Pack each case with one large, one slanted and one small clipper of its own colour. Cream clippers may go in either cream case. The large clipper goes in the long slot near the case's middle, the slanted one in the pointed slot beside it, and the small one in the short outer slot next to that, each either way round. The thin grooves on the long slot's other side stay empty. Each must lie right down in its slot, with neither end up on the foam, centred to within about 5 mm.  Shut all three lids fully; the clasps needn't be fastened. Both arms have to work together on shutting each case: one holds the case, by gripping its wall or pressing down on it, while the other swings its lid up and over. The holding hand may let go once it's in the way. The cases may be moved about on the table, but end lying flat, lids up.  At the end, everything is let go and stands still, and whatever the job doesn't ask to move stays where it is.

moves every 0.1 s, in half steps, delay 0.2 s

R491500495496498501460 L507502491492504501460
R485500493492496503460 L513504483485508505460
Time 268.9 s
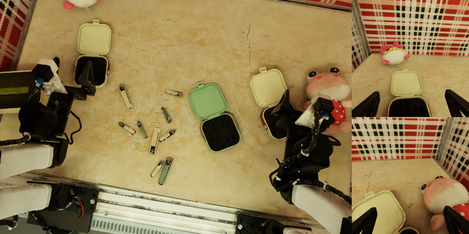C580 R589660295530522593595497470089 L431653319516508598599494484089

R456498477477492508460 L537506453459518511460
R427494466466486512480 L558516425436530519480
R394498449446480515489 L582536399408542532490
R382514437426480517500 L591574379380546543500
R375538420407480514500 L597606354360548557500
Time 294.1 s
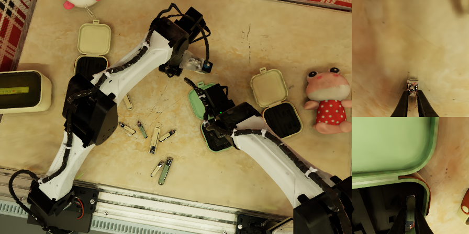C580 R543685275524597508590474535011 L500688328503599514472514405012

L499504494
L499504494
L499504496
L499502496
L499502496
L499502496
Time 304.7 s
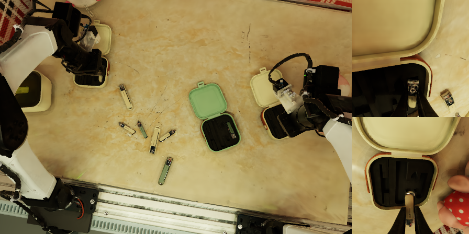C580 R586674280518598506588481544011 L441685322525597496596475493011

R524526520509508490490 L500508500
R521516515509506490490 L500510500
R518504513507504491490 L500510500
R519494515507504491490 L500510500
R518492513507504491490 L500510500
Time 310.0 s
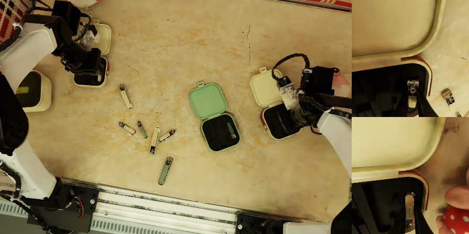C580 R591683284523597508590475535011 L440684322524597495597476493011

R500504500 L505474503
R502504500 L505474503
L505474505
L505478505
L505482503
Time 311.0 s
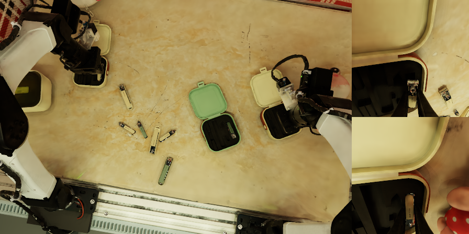C580 R591684284524597508590475535011 L441682322524597495597476492011

hold
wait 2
R500500500500500500514 L498508498
R500500500500500500506 L493516497500498498490
R498494500 L493522497
R498488498 L495526495
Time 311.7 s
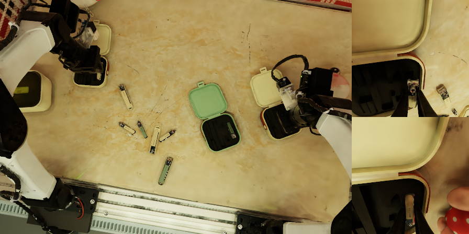C580 R591684284524597508590475535012 L441681322524597496597476492011

R495474497 L497524496
R493460497 L498522498
R489436498 L495522497
R485412505 L495520497
R465410508506498499500 L497520494
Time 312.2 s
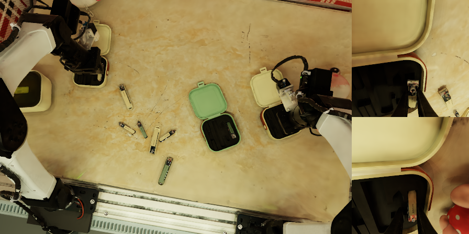C580 R591684282523597505591477535017 L441682322524597496597475492011

R450422505 L497518494
R422448493501498504508 L497518494
R406466486499498504508 L497516494
R382470486499500506505 L497514496
R364470489501500508500 L498512498
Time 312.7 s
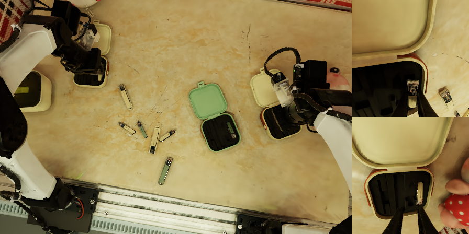C580 R581675283522597507590477537022 L441683322525597496597475492011

R346470492502502510500 L498510498
R338474491502504512500 L498508498
R333482486498506513500 L497508496
R333490482494508511500 L498506498
R334492480492508512500
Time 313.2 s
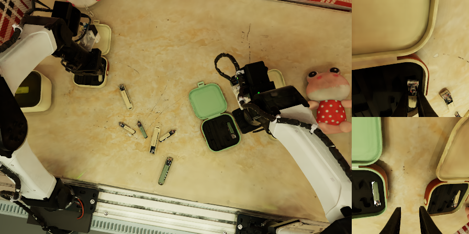C580 R551672282517598508589481542024 L441684322525597496596475492011

R334490480492508512500
R336490479492508512500
R336488477492506512500
R340490477491506510500
R346490476491504508500
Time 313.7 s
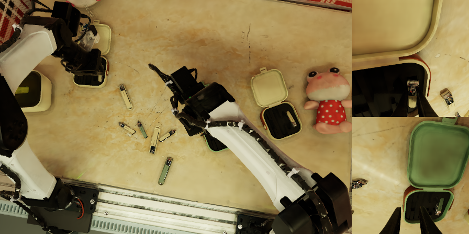C580 R515673280509599506589490544024 L441684322525597496596475493011

R362490477491504506500
R380492476490504504500
R409492477490504502500
R429492478492502499500
R456500479491502497500
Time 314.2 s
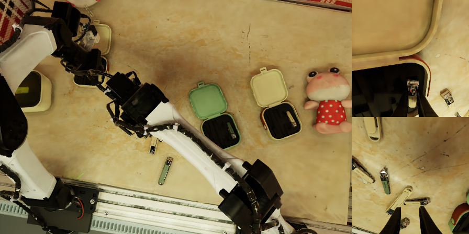C580 R483673278501600503589498545024 L441684322525597496596474493011

R472506480493502497500
R491518483493500497500
R496526489
R499522492
R499518492
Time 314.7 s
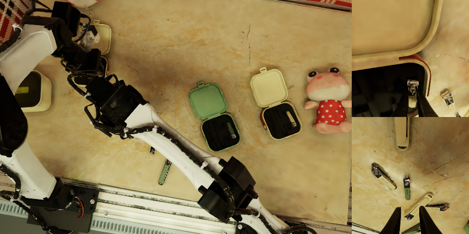C580 R474675276500600500590500544024 L441684322525597496596474493011

R495508497
R493500497
R493498497
R495498497
R495498497
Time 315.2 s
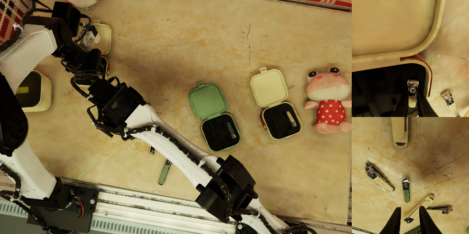C580 R475677276501600499590499544024 L441685322525597495596474493011

R495498497
R495498497
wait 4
R499506504 L496500501
R497514505500498500500 L494502503
R497532507500496498500 L494502503
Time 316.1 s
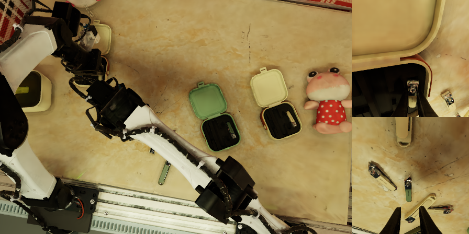C580 R474677275501600499590499545024 L441685322525597495596474493011

R495548507500494498500 L492504501
R495548507 L496504503
R497542505 L502506502500502500490
R500530502 L504508501
R502524500 L504510501
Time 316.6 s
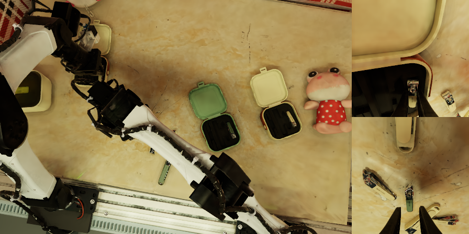C580 R473682276502600499589499545024 L441685322525597495596474493011

R504518499 L502510502
R506516497 L502508502
R506512497 L502508502
R506510497 L500510502
R508510497 L500508502
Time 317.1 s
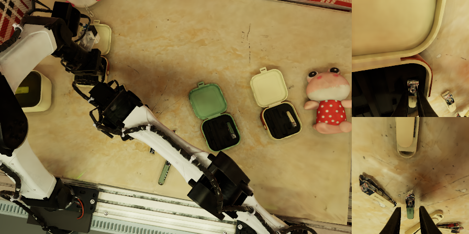C580 R473685277501600500589499546024 L441685322525597495596474493011

R506510497 L500508502
R506508497 L500508502
R502504500 L500508502
L500508502
L500508502
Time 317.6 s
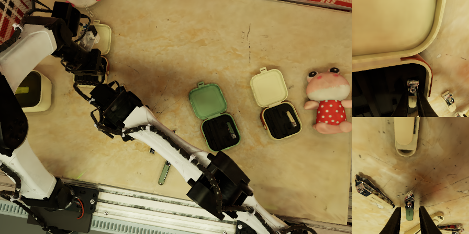C580 R473686276502600499588499547024 L441685322525597495596474493011

L500508502
L500508502
L500508502
R502502500500500500482 L496506503
R502502500500500500482 L490502504
R502500500500500500491 L490502504
L492502503
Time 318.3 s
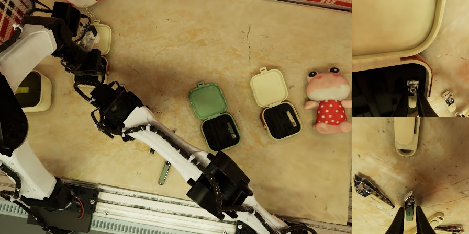C580 R473686276502600499588499547015 L441685322525597495596474493011

L492504503
L492504503
L492506503
L492508503
L498508502
